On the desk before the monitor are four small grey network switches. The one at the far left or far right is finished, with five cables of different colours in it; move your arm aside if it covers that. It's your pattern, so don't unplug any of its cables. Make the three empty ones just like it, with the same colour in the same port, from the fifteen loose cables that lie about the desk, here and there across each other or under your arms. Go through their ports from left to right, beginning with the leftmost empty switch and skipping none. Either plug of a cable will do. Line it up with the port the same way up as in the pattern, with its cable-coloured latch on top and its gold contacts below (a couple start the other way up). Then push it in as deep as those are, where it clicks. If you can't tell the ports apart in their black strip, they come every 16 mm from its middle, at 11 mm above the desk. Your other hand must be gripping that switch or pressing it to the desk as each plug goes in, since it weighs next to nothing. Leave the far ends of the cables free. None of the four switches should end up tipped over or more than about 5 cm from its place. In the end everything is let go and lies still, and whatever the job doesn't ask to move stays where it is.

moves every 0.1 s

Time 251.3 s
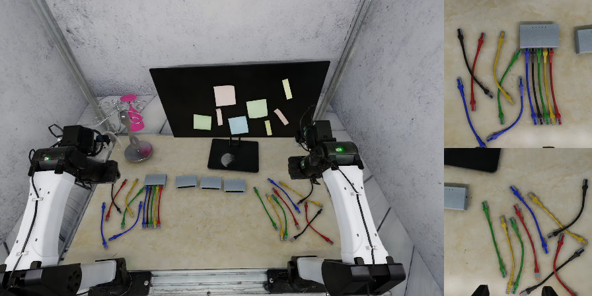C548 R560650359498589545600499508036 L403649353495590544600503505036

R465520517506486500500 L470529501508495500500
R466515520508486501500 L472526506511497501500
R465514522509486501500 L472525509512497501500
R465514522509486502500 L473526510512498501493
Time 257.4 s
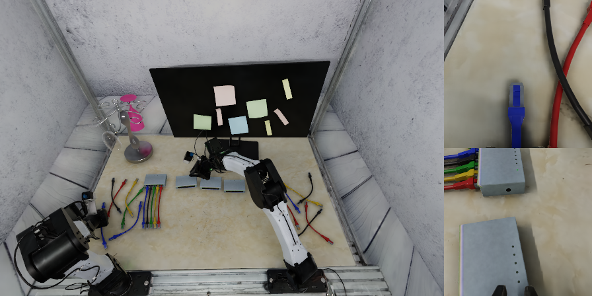C548 R459708397422562506508500600012 L367715353480570569596500528023

L497505505
L497502505502502502500
L498500504
L499500503
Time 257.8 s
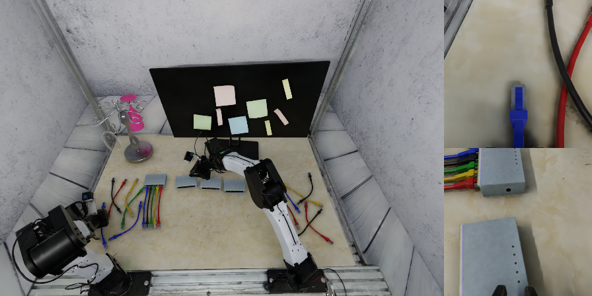C548 R459708397422562506508500600012 L366716353480569569596501527023

L499500503
L499501503
L499501502
hold
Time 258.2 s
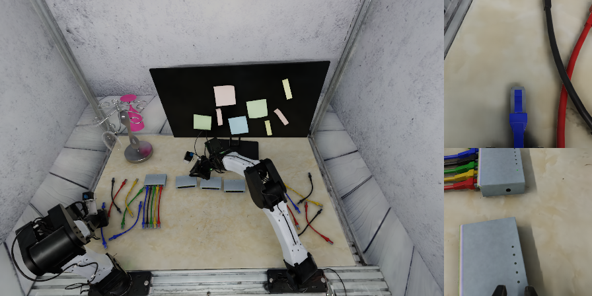C548 R459708397422562506508500600012 L366716354480568570596501526023

hold
hold
L500501501
hold
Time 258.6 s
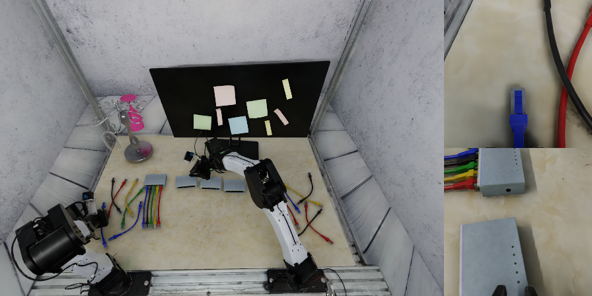C548 R459708397422562506508500600012 L366716354480568570597502526023

L500501500500499500477
L500501500500499500477
L501501499499499499491
L501501499499500500495
